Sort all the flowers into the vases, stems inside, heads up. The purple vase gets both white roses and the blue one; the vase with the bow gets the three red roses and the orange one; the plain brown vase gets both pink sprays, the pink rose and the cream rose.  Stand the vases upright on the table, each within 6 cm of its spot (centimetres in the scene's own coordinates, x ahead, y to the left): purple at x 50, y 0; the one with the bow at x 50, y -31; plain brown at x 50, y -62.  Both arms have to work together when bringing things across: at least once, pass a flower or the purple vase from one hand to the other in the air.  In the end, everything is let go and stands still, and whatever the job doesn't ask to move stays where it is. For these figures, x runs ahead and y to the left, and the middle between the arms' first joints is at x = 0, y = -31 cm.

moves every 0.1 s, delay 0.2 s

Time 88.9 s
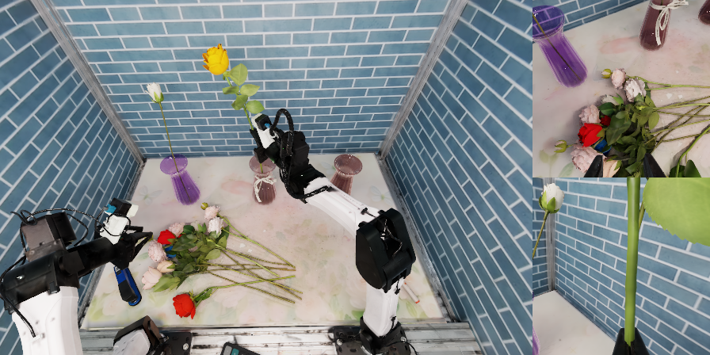C551 R489623401436496577576480562002 L421640325538561569587501451029

R513523506499505508499
R513524507499505508499
R512520506499505507499
R512516505500505507499
R511512504500504506499
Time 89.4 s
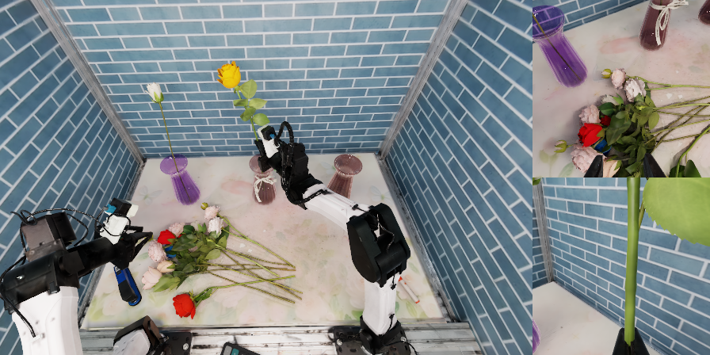C551 R492637404438500579578489561002 L421640325538561569587501451029

R510508503501504506499
R509506503502504505499
R509505502502504505499
R508505501502504504499
R509505501502504504499
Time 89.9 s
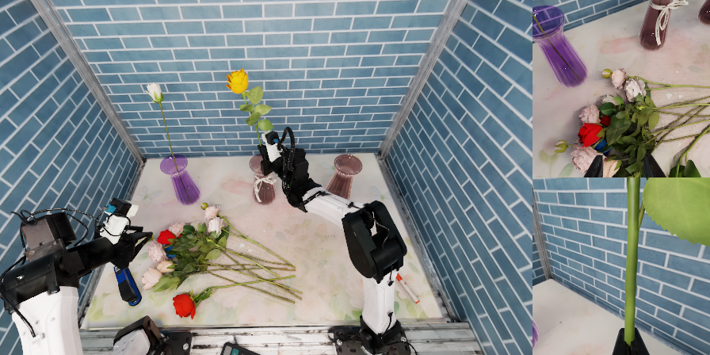C551 R494643405440501580580494560002 L421640325538561569587501451030

R508505502502503504499
R508505502502503504499
R507502501502503503499
R506499500502503503499
R505497499503503503499
